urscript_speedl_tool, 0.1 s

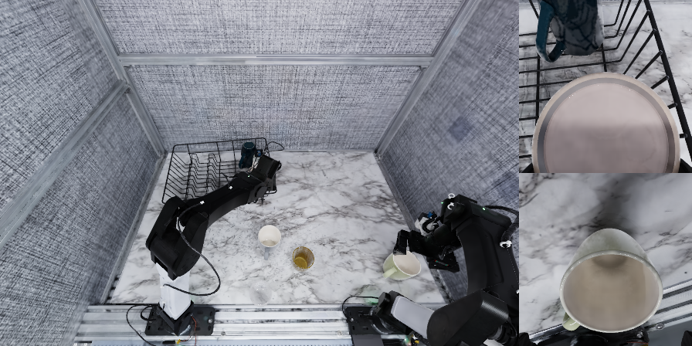R 464 647 206, -1 100 -1, 92 0 -40, 95. L -6 649 511, -1 69 73, 100 2 0, 82. Camera 795, 0 77 64, 100 0 0

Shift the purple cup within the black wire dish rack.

speedl(in_tool([0.000, 0.000, 0.000, 0.00, 0.00, 0.00]), a=5) # right
rq_move(0) # right
speedl(in_tool([0.001, 0.006, -0.002, 0.00, 0.00, 0.00]), a=5) # left
rq_move(120) # left
